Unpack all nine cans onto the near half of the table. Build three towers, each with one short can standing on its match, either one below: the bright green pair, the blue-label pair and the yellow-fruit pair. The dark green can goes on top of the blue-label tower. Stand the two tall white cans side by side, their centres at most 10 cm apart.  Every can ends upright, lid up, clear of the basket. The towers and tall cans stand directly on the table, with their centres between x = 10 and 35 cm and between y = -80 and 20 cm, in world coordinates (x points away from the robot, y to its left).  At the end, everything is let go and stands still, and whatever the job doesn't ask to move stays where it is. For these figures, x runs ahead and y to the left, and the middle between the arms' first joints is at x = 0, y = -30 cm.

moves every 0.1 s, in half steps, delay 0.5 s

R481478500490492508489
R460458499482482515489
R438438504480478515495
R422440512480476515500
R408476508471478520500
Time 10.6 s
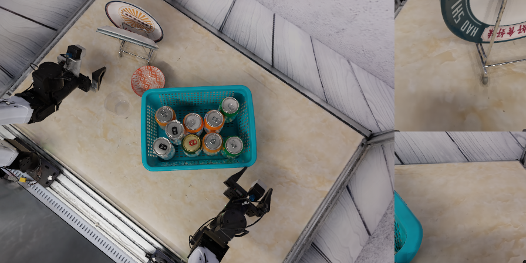C579 R544714253562532572576501435089 L412725350542548577586507449088

R432512498470486518500
R435508494472490518500
R435492494475492515500
R422470501479490513500
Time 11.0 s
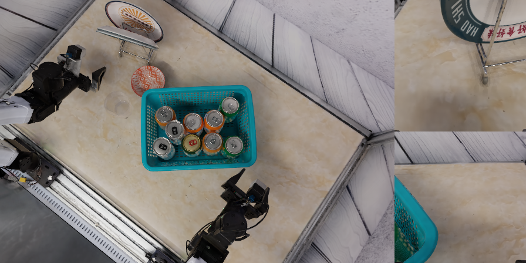C579 R538703254555536575581501441078 L412725350542548577586507449088

R449466498488496508500
R450472496487498506500
R441480494484498508500
R422470501482494508500
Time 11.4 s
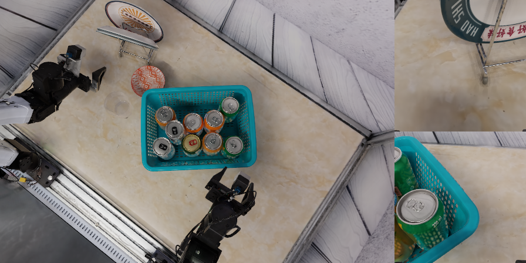C579 R525705254542552574586501450078 L412725350542548577586507449088

R449466500489498506500
R454470496489500506500
R447478494485500507500
R427472501481494506500
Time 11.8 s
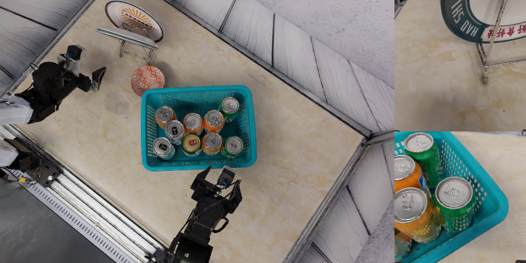C579 R514702255535560572590501456078 L412725350542548577586507449088

R450474502487498504500
R453478497487500504500
R447482494482500504500
R429474501482496504500
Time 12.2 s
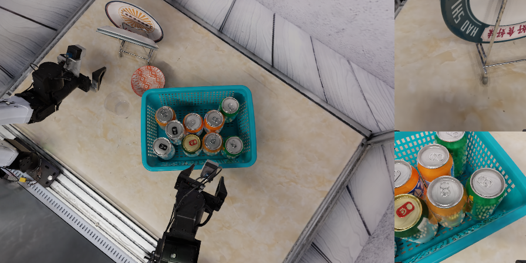C579 R502698256528566570592502461078 L412725350542548577586507449088

R450476502489498504500
R458480495486500503500
R460482492486500503500
R451476499485498501500
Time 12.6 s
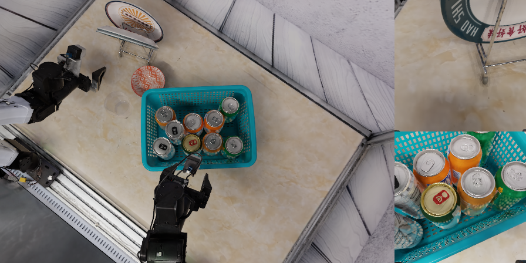C579 R491695258522572566594502467078 L412725350542548577586507449088

R456478500490498501500
R472484497491502499500
R482486496491504499500
R484486497493504498500
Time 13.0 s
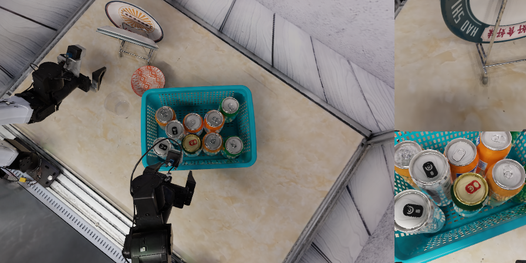C579 R481692259516577562596503472078 L412725350542548577586507449088

R485484501
R487484498497502499500
R489484499497502497500
R490484501497502497500
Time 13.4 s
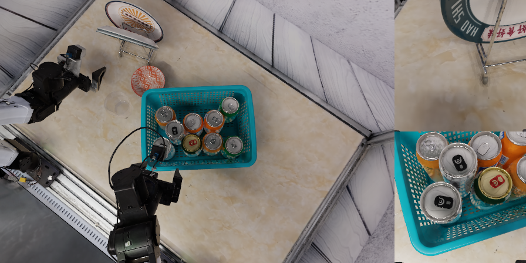C579 R473690259512580558597503475078 L412725350542548577586507449088

R488484502497500499500
R494486500
R498488501
R500488500
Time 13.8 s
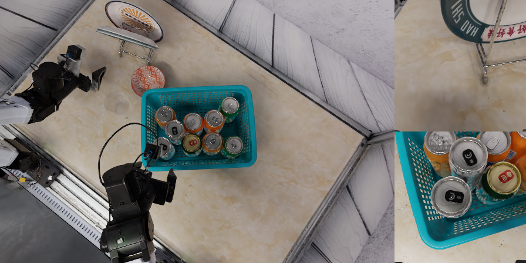C579 R470690259511582556597503476078 L412725350542548577586507449088

R500488500
R499488503
R499488503
R501490502
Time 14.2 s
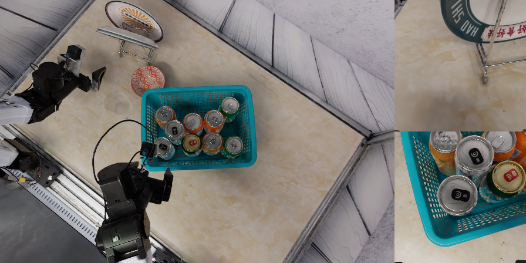C579 R469689259511583555597503477078 L412725350542548577586507449088

R504494501
R504498499
hold
hold
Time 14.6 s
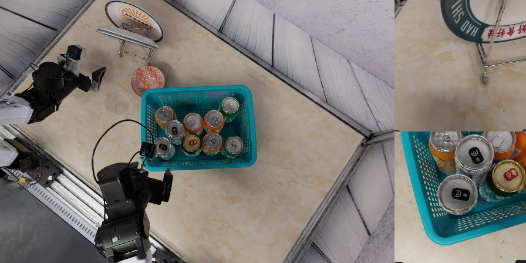C579 R468688259511583555597503477078 L412725350542548577586507449088

hold
hold
R502524518
R506548536
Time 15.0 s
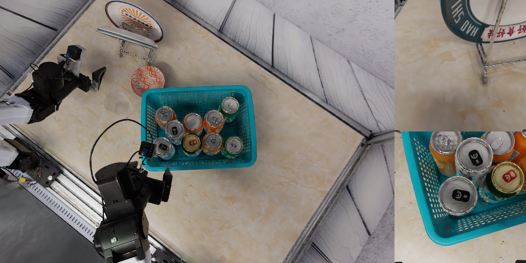C579 R469688259512583555597502476078 L412725350542548577586507449088

R504552539
R506568544
R506568549
R504558545
R502558544
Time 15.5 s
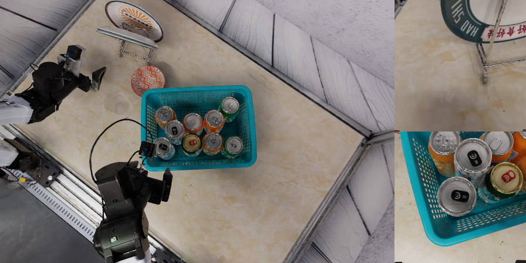C579 R468689261512582555597502476078 L412725350542548577586507449088

R501550542503496503500
R503548539503496503500
R504546532
R503536522503494501500
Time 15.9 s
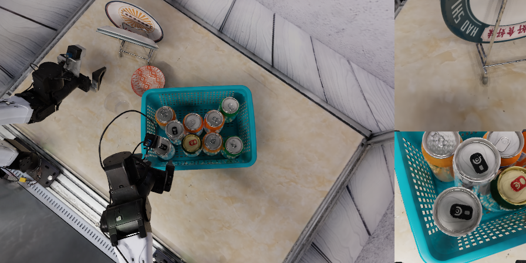C579 R470699267514583553597500474078 L412725350542548577586507449088

R501530516503494501500
R501528515501494502500
R503530514
R504534511
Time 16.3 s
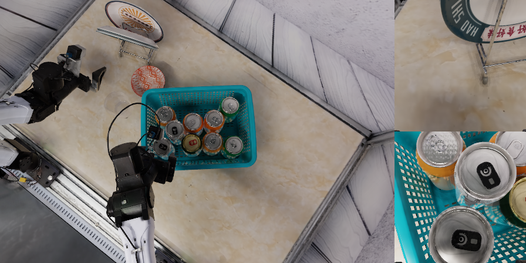C579 R470706272514583554596500474078 L412725350542548577586507449088

R506532511
R505532509
R504530507
R501526504
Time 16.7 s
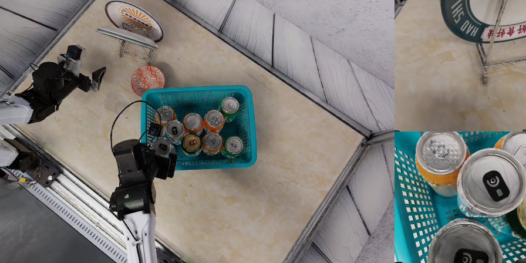C579 R471708275514582555597500474078 L412725350542548577586507449088

R500522500
R502518499
R501518497
R501520497
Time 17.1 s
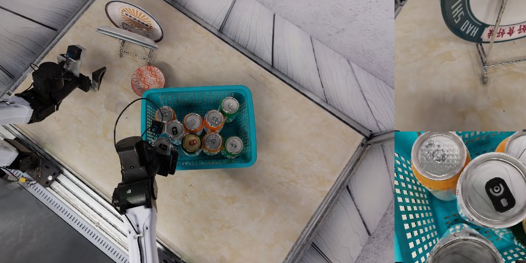C579 R471710277514582556597500474078 L412725350542548577586507449088

R501520497
R501516497
R499510498
hold
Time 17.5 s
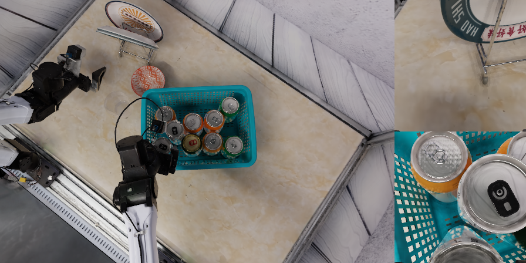C579 R471711277514582556597501475078 L412725350542548577586507449088

hold
hold
hold
hold
